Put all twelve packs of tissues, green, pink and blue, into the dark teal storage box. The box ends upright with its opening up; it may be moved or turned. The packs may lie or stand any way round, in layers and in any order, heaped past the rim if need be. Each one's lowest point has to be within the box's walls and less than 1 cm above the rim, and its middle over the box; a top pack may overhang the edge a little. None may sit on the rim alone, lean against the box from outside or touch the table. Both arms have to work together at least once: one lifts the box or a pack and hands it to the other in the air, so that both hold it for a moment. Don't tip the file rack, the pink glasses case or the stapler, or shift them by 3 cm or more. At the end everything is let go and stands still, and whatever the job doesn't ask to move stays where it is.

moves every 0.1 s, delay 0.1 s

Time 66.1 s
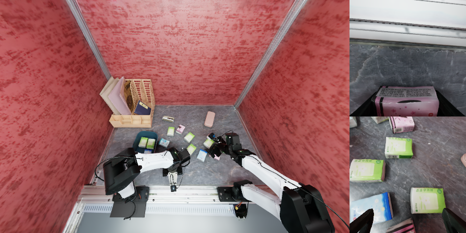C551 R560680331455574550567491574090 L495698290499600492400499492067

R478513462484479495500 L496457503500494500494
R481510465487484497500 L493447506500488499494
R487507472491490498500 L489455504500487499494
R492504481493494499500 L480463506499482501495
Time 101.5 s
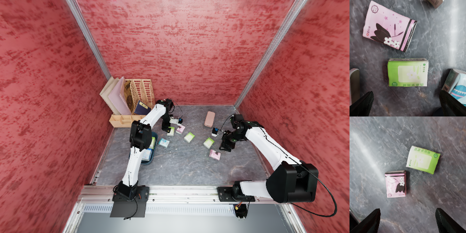C551 R578670328479597509548502588072 L490685367518598497487499401088

L500498501
hold
hold
hold
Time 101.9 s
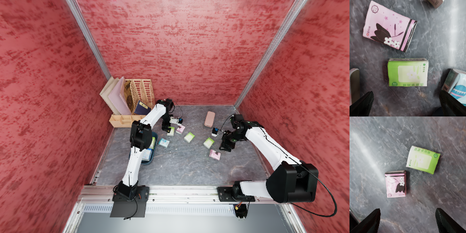C551 R578670328479597509548502588072 L490684367517598497487499401088

hold
hold
hold
hold
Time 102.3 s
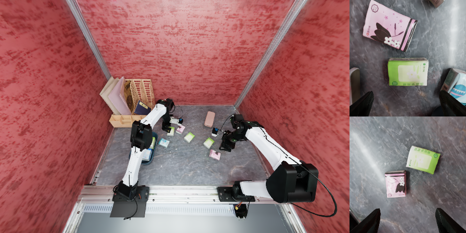C551 R578670328479597509548502588072 L490684367516599497488499401088

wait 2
R498510493502499503500 L504501498
R497521486504498507500 L509502496
R494529481505497510500 L509512497
R491528484508496513500 L508522498
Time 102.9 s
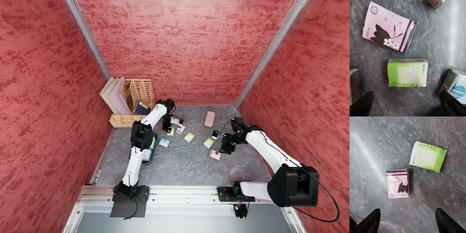C551 R578675324478597509548503587072 L491684367516599497488499401088

R489523491510495513500 L504532499
R489518496510495512500 L502535501
R490508503509495509500 L503531503
R491501507507496506500 L503527504
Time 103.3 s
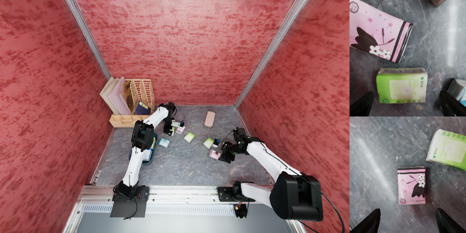C551 R577684317468594512547505588072 L492692365515599495487497401088

R493496508505497504500 L503518504502500500495
R494496506504498503500 L503512503502500500495
R495497503502498503500 L502507502501500500494
R495497502502498503500 L501505500501500500494
